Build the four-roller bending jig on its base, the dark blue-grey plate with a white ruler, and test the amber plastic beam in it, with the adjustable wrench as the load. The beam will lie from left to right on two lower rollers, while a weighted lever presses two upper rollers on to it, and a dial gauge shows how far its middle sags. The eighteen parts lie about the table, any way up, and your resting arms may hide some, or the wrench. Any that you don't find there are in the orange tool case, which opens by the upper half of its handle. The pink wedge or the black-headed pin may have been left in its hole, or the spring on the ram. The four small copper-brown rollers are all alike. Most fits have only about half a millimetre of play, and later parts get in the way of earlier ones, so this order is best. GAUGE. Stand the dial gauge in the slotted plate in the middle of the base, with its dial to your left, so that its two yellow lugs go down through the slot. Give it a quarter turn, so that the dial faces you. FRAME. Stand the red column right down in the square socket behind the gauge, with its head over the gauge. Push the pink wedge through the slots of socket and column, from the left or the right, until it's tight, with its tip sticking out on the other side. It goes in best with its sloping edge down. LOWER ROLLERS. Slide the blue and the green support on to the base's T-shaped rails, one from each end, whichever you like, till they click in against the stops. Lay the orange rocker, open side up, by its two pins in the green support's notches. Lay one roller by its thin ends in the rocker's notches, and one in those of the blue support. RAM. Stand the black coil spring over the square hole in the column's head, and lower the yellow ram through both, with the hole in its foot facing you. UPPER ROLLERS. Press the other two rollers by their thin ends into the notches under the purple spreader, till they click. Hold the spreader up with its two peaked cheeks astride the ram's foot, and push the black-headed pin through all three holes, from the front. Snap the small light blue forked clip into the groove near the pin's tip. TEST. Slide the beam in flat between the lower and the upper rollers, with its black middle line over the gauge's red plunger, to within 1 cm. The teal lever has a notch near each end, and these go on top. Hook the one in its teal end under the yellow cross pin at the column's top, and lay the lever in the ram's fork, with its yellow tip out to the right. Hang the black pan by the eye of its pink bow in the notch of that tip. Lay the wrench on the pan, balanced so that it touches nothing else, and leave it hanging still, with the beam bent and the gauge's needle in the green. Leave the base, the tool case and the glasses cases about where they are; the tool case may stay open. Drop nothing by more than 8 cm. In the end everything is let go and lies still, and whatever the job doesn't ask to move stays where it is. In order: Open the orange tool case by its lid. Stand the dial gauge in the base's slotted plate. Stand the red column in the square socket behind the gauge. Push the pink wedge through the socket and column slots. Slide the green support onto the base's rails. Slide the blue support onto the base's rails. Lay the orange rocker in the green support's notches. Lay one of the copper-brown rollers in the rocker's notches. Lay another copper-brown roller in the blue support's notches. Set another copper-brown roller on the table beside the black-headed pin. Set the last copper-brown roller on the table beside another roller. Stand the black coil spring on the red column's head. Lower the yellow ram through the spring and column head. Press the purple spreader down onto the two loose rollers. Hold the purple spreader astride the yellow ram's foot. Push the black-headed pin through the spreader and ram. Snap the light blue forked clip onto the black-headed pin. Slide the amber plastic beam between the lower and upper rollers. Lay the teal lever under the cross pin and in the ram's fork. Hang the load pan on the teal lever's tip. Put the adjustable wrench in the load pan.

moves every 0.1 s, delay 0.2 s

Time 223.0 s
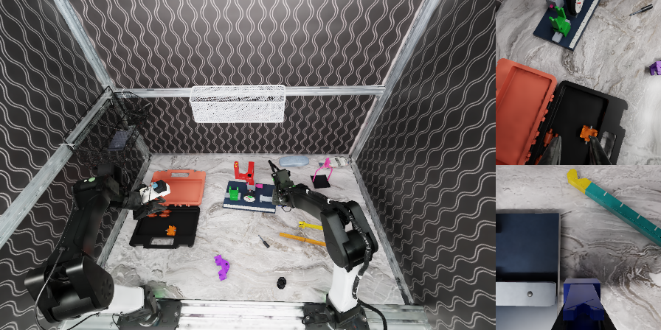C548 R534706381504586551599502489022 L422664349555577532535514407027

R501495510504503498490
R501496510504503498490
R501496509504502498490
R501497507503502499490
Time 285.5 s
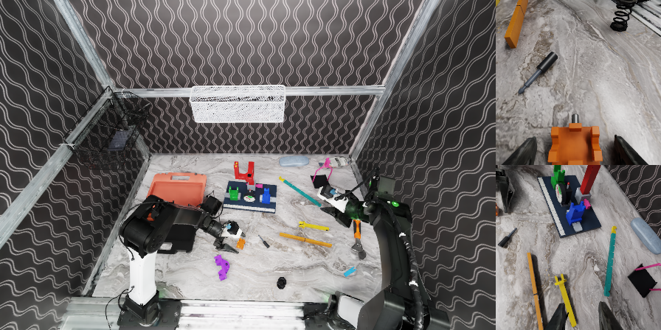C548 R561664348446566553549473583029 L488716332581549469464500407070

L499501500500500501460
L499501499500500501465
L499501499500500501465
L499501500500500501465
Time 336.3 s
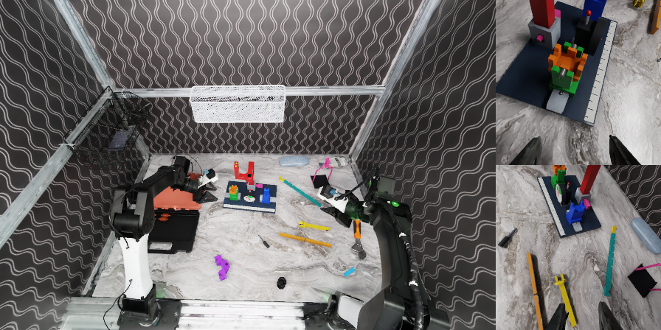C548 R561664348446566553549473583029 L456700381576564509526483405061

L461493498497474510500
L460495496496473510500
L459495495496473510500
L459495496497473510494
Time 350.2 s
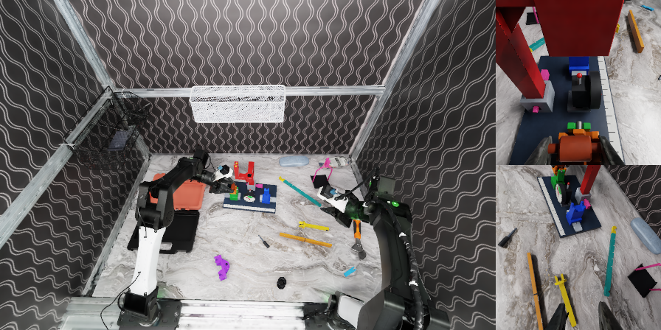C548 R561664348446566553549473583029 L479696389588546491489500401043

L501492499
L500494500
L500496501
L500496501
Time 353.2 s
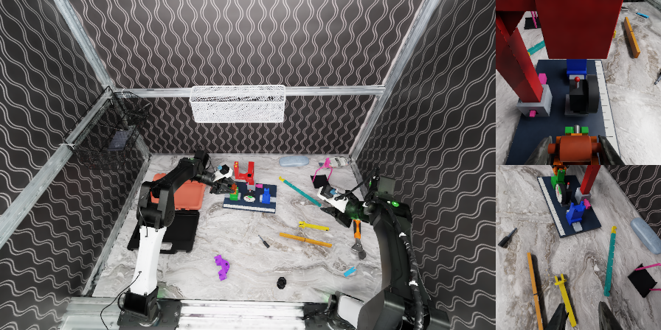C548 R561664348446566553549473583029 L480696389589544489489498401043

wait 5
L500501499
L500502499
L500503499
L501503500500501500490
L501504500
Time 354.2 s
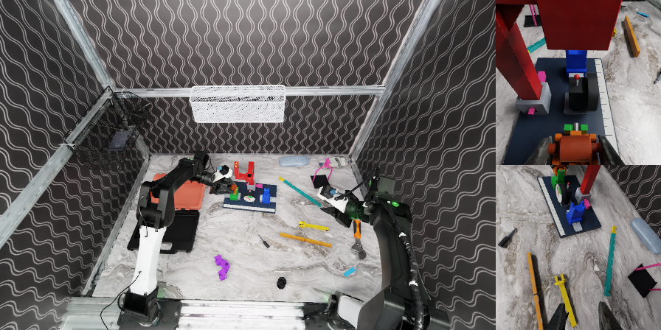C548 R561664348446566553549473583029 L480697388589544489489497401043

L501504501500501499490
L501505501
L501506501
L501505501
L501505501
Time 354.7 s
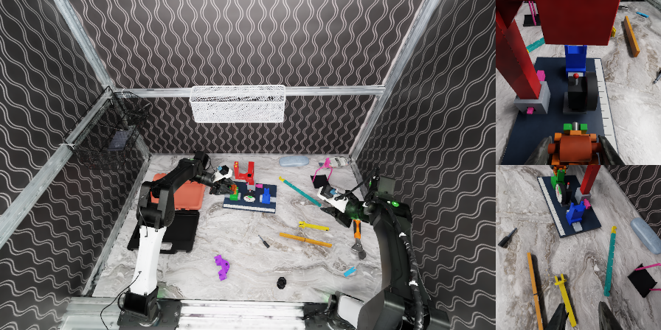C548 R561664348446566553549473583029 L479697388589544489489497401043

L501504501
L501505501
L501504500
L500504500
L500504500
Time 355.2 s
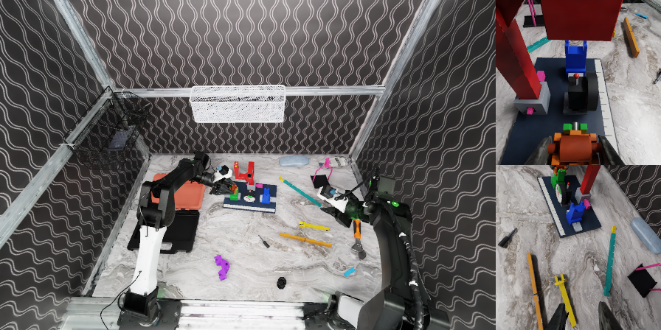C548 R561664348446566553549473583029 L480697388590542488489497401043

L500504500
L500504500
L500504500
L500504500
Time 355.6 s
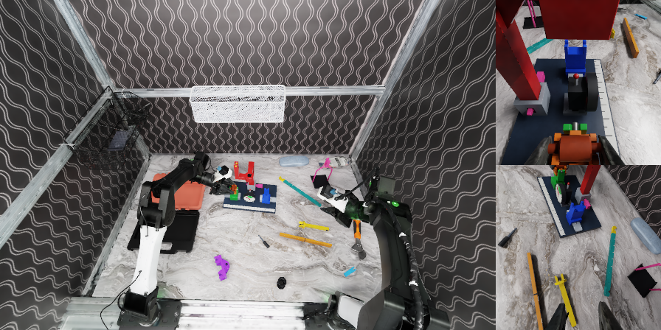C548 R561664348446566553549473583029 L480697388590542488488497401043

L500503500
L500500500500500500490
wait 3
L500499500
L500498500
L500498500500500500532
L500498500500500500532
L500497500500500500528
L501491500
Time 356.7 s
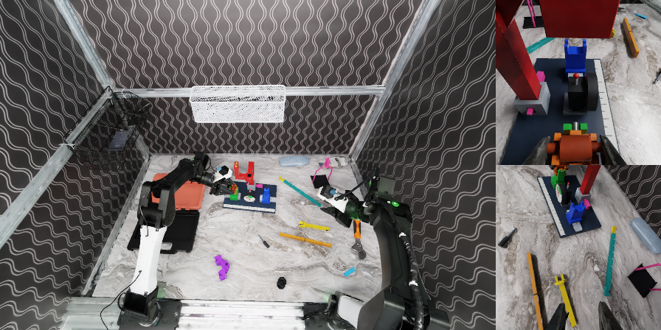C548 R561664348446566553549473583029 L479700388589544488488496401073

L502485500502501497500
L502484500502501497500
L502484501503501497500
L502486501502500497500
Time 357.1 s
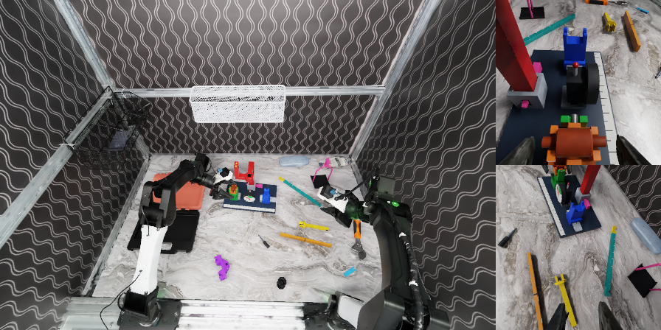C548 R561664348446566553549473583029 L479701388589545487488495401074

L502487500502500497500
L502488500502500497500
L501489500
L501491500
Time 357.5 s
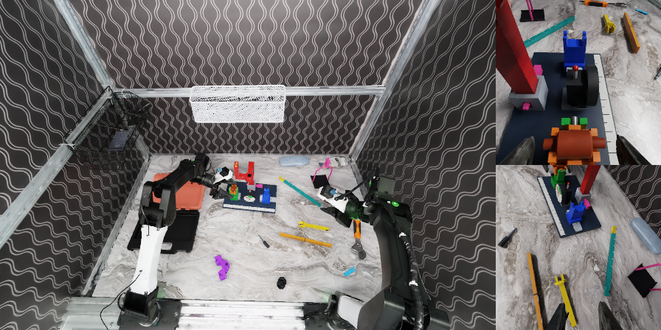C548 R561664348446566553549473583029 L479699388589543487488496401074

L500495500
hold
L499504499
L499504499
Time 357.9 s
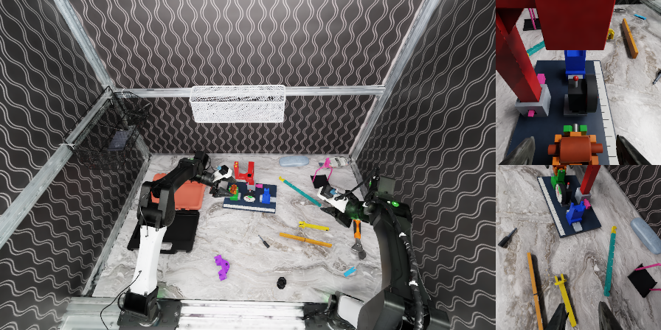C548 R561664348446566553549473583029 L480696388590542488488498401074

L500503499
hold
hold
hold
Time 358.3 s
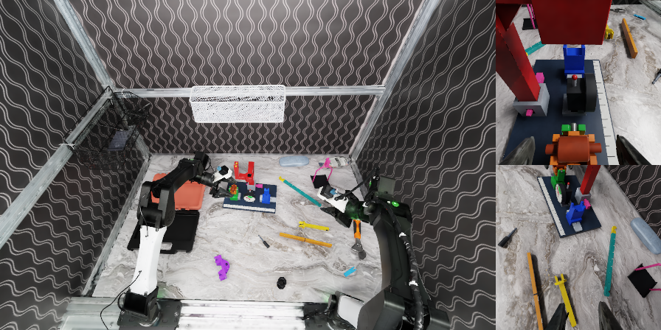C548 R561664348446566553549473583029 L480697388590542488488497401074

hold
L500501500500500501460
L500501500500500501460
L500501500500500500460
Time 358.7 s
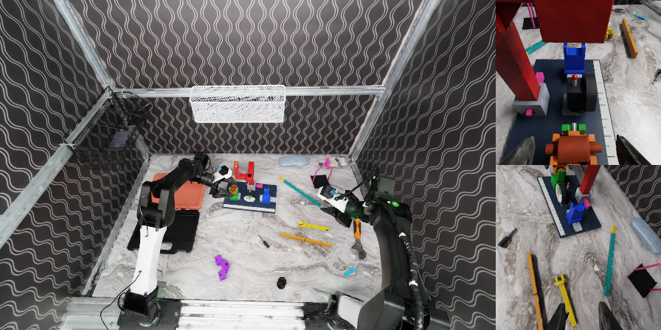C548 R561664348446566553549473583029 L480697388590542488488497401056

L499501500500500501460
L500501500500500501460
L500501500500500501460
hold
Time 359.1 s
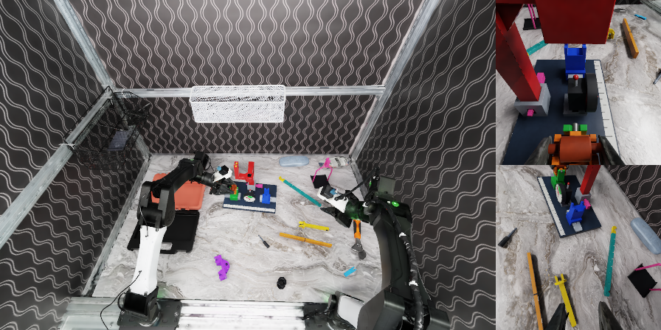C548 R561664348446566553549473583029 L480697388590542488488498401043

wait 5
L499501499499501500490
L499501499498502501490
L499502499498503501490
L500505500499504500490
L500514499498503500490
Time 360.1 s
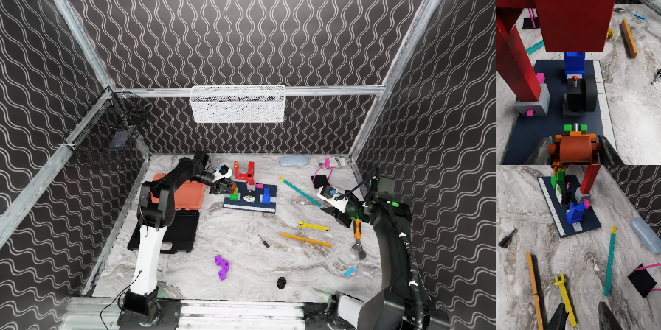C548 R561664348446566553549473583029 L480693389589543488487499401043

L500520499496503500490
L500520499497502500490
L500517500
L500515499
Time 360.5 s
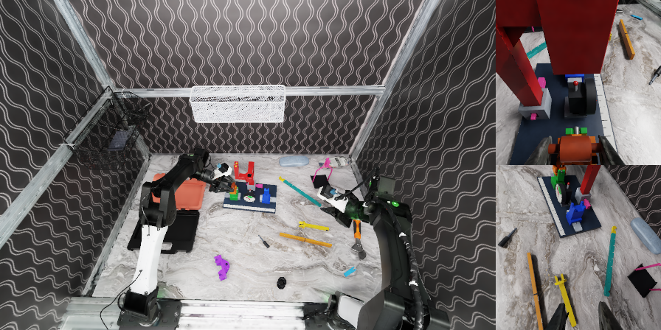C548 R561664348446566553549473583029 L480694389589543486485498401043

L500515499
L500515498
L500516498
L500515498
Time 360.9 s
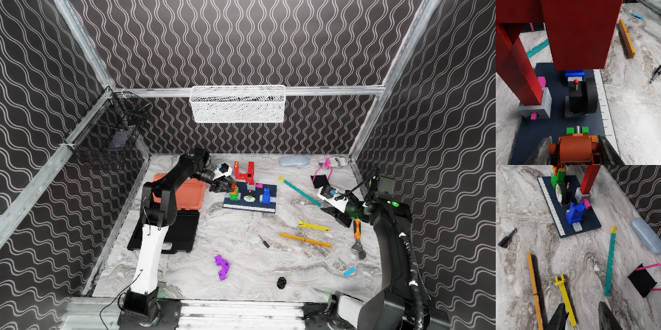C548 R561664348446566553549473583029 L480694389589543486484499401043

L500514498
L500510499
L500508500
L500507500
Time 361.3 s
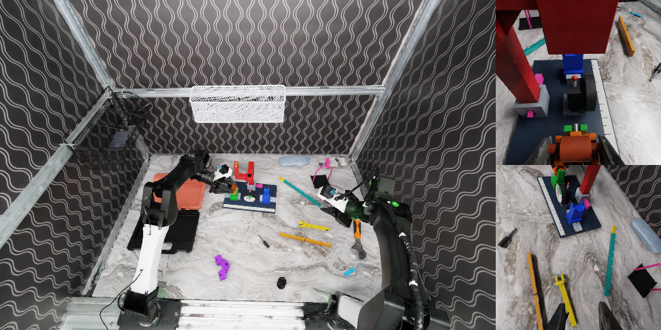C548 R561664348446566553549473583029 L480696389589543485484498401043

L500505500
L500502500
hold
hold
